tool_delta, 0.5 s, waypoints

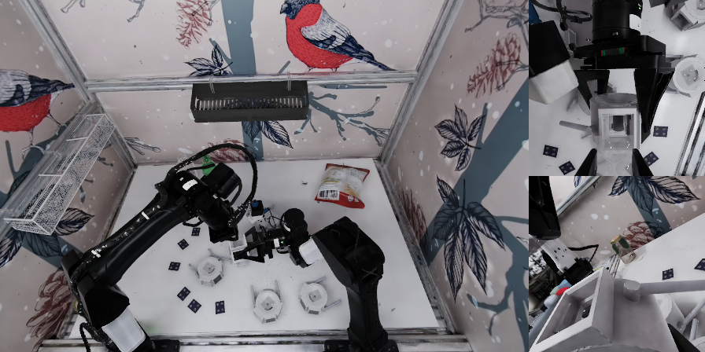R -95 749 354, -97 0 -26, -21 59 78, 78. L -105 659 356, 29 96 7, 23 1 -97, 28. Camera 895, -2 76 65, 100 3 0

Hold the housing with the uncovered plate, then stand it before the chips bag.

R499501500500500501488 L500500509499499499495
